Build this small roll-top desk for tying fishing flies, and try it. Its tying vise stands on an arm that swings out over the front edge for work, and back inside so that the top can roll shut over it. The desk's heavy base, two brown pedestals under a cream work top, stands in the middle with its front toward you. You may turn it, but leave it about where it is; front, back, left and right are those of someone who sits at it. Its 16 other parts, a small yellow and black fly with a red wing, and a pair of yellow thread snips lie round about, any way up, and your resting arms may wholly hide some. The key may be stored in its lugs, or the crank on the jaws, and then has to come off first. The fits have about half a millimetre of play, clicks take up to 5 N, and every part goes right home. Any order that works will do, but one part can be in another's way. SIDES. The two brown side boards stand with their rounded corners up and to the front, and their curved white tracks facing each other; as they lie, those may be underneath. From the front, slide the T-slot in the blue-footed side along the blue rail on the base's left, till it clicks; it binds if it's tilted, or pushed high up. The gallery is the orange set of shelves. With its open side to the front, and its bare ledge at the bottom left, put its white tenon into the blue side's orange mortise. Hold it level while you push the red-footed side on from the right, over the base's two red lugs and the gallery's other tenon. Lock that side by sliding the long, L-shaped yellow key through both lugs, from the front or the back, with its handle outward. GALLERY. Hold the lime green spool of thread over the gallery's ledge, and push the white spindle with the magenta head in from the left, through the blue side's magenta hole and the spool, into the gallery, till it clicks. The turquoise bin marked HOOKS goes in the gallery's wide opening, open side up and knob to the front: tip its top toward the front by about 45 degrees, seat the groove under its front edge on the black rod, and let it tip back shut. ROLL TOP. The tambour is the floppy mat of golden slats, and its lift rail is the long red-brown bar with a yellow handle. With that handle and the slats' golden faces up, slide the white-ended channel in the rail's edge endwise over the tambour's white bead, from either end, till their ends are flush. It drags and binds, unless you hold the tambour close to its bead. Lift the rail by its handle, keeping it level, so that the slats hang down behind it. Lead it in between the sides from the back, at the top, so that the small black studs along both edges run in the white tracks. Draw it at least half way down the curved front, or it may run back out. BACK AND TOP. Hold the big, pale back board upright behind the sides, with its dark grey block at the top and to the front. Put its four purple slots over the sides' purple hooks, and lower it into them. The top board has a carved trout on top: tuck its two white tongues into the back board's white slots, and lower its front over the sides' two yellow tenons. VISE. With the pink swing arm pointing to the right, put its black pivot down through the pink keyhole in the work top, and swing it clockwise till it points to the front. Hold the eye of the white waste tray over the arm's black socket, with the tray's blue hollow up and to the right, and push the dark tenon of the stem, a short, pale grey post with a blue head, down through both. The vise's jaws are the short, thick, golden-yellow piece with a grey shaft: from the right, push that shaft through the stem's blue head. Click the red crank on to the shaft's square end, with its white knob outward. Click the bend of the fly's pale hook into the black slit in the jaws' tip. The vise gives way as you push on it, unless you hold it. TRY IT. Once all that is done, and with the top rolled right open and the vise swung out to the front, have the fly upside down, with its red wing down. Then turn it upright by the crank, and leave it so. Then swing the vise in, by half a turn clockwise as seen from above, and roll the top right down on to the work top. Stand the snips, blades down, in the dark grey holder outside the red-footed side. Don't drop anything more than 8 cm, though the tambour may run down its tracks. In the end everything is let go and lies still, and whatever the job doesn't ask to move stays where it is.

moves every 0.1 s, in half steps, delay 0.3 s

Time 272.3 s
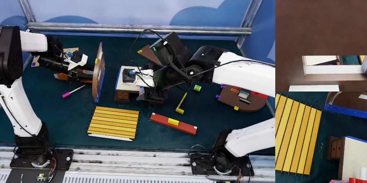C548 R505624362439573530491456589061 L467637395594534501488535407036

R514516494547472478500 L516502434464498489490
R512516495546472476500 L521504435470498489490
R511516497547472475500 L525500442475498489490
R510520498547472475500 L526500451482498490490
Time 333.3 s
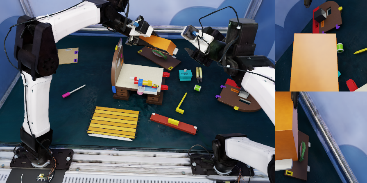C548 R552601401455531584550431552057 L524609409590543490461567436038

R565494524478534510500 L507552519471480520490
R572492522479536511500 L505552521470478521490
R576492520478540512500 L504554520467478521490
R567492515481534509500 L505548518473480518490
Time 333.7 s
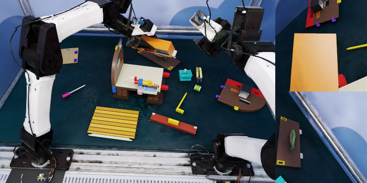C548 R561597408467536587561438549057 L525614411587549492463554425038

R569492511482534511500 L505556518469478523490
R570496506481534512500 L504562520464476524490
R555500501483528509500 L505552518471480520490
R547502499486524509500 L502556515469480523490
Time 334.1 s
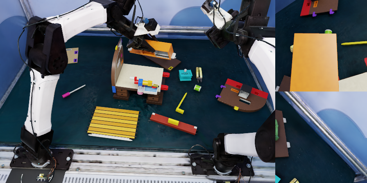C548 R571593413481541589572443541057 L525619414583555494467541415038

R544504494486522509500 L502558515464476524490
R536504492489518506500 L505554518464476524490
R525504493492512503500 L504556514463476526490
R512508489492506503500 L502544507469480523490
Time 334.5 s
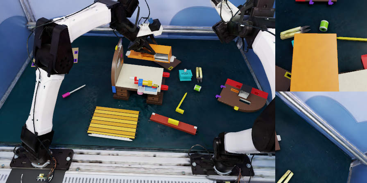C548 R579592415491545589579449534057 L525624417578562494473525407038

R511506491494506503500 L501534501474484520490
R510504492494504503500 L497530497481490515490
R510502492496504502500 L496530499485494511490
R508502494 L494542500489496509490
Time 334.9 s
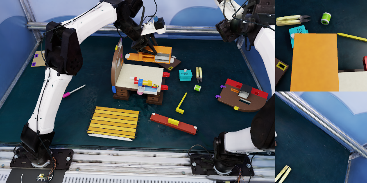C548 R581592415494547588581450532057 L526627420574566493481512403038

R504502496 L494550503490496508490
L496554504493498507490
L495550506495498506490
L498538509
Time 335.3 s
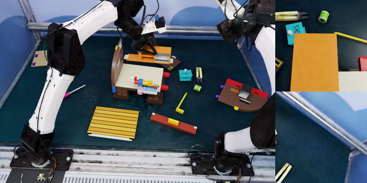C548 R582592414495548588581451532057 L526628419573568492483506402038

L498536509
L497530506
L497518506
L499508507
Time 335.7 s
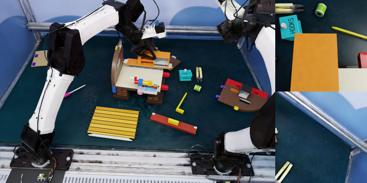C548 R582593414495549587582452532057 L525634418571570490483502401038

L499502507
L497502506
L497504506
L497504506
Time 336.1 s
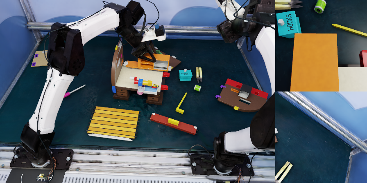C548 R582593414495549587582452532057 L525636418571570489483502401038

L497504503
L497504503
L496504502
hold
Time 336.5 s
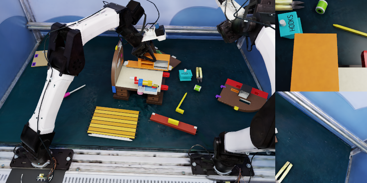C548 R582593414495549587582452532057 L525636419571570490483503401038

hold
hold
hold
hold
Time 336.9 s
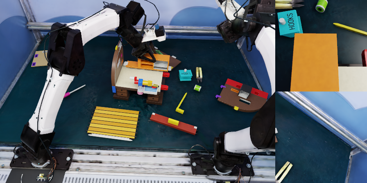C548 R582593414495549587582452532057 L525637419571570490484502401038

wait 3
R481514483499498510500 L500496500
R461528465497496519500 L497494500501500501490
R455536460495496520500 L499494499
R435548476490494523500 L497494500
R421556498487494526500 L499492499
R411566512484494526500 L499492499
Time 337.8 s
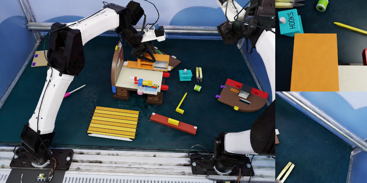C548 R581592410494547588583454530057 L525637419571570490484503401038

R443556513487500520500 L499492499
R445550513488502519500 L499492499
R438550512488504519500 L500492500
R419556513487500520500 L500492500
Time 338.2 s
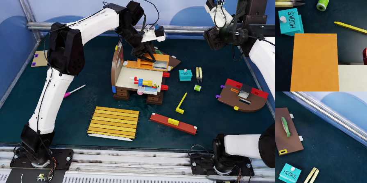C548 R568597408484548586586464537057 L525637419570571490484503401038

R442550510488502516500 L501492501
R448550507488504516500 L501494501
R439550502490504518500 L501494501
R418556498488500519500 L501494501
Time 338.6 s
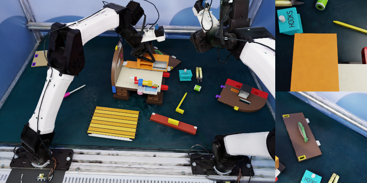C548 R558601409478550584588473539057 L524637419570571490484502401038

R439552502488500513500
R445550499488504513500
R440548492489504515500
R420556484488502516500
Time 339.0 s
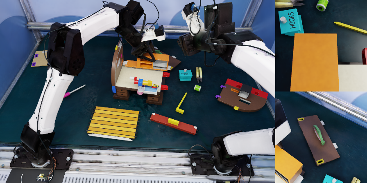C548 R547605409473551582589482541057 L525636419570571491484503401038

R443552489489502512500
R446550489489504512500
R443550483491504513500
R425554475488502516500
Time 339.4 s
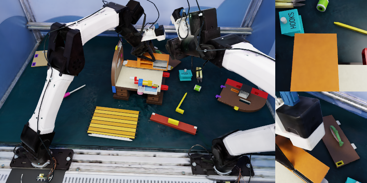C548 R537609407468551580590490543057 L525636419570571491484503401038

R444550482488502511500
R447550484488504511500
R442548480489504512500
R425556473488502513500
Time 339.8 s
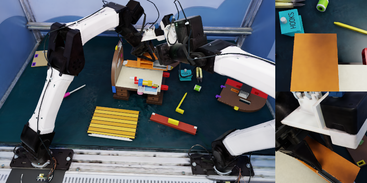C548 R527614404463552577590498544057 L525636419570571491484503401038

R445552477489502509500
R453548490490504508500
R459542495492504506500
R453542495492502506500
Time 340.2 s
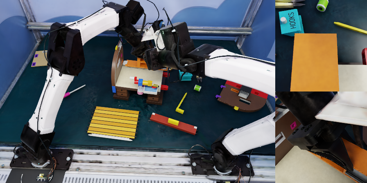C548 R517618400459552575589506545057 L525636419570571491484503401038

R456538495493502505500
R467528497496502504500
R475520504
R478514510
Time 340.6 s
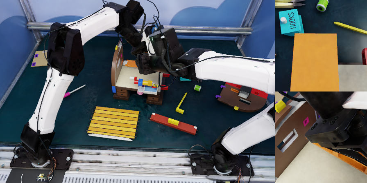C548 R510622399457553573589511544057 L525636419570571491484503401038

R479514514
R478512512499500501500
R478508512
R479508514
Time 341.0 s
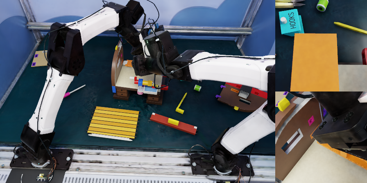C548 R507625400457554573589514543057 L525636419570571491484503401038

R481508512
R483508507
R487508502
R489508501
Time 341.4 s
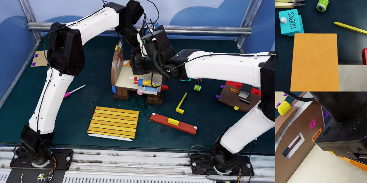C548 R505625402457553573589514542057 L525636419570571491484503401038

R489508501
R489508501
R492508500
R494504500
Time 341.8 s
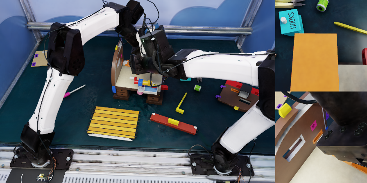C548 R504625402457553573589514542057 L525636419570571491484503401038

R496502499
hold
hold
hold
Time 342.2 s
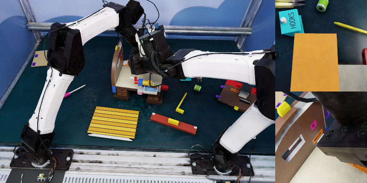C548 R504626403457553573590514542057 L525636419570571491484503401038

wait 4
L497502500500502503490
L494504497
L493504499
L490512499
L489512501
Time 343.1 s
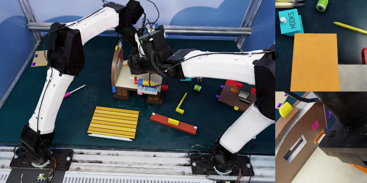C548 R503626403457553573589514542057 L525635419570571491484503401038

L486512501
L485512502
L483512501
L483510498
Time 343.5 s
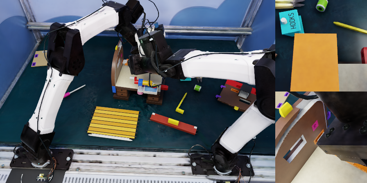C548 R503626403457553573589514542057 L524635419570571491483504402038

L483510498
L482508500
L483504501
L486504501
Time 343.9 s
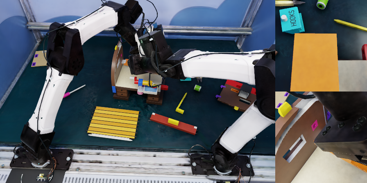C548 R503626403457553573589514542057 L523636420570571491483504402038

L489502501
L493502499
L493502499
L494502497
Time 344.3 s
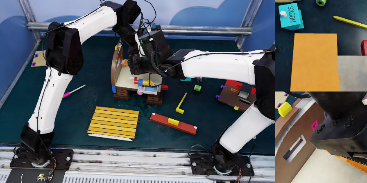C548 R503626403457553573589514542057 L521636420569572490483503401038

L494502497
L496502499
hold
hold
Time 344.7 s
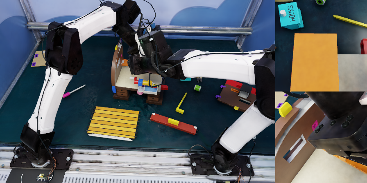C548 R503626403457553573589514542057 L521636420569572490483503401038

hold
R522496479496504499500
R542490457493508499500
R563486439490512499500
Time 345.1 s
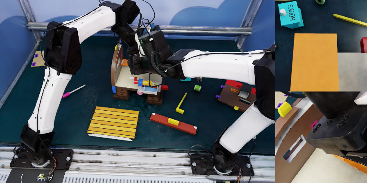C548 R503626403457553573589514542057 L520636420569572490483503401038

R558488450491512498500
R573504464488516495500
R586524473482520490500
R606530469480524487500
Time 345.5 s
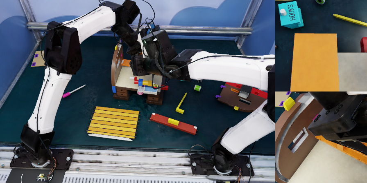C548 R507622397456553572589518541057 L520636420569572491483503402038

R592522476484522491500
R595522481484522491500
R601532484480524490500
R612536483478526488500
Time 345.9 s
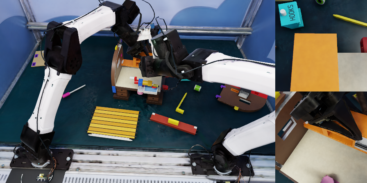C548 R516621393461558572592519535057 L520636420569572490483503402038

R585532480481518491500
R582532477480516493500
R587536479477516493500
R604538478475520491500
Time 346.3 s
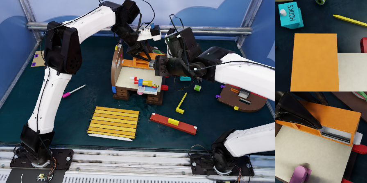C548 R529622392470562572595520522057 L520636420569571490483503402038

R578532476480514493500
R575532474480512493500
R579536475477512493500
R599536477475518491500
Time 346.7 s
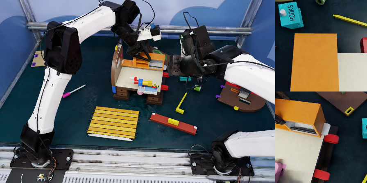C548 R542623392478568570597521510057 L520636420569571490483503402038

R574530475480510493500
R568528472480508493500
R574526472478508494500
R591524474477514493500
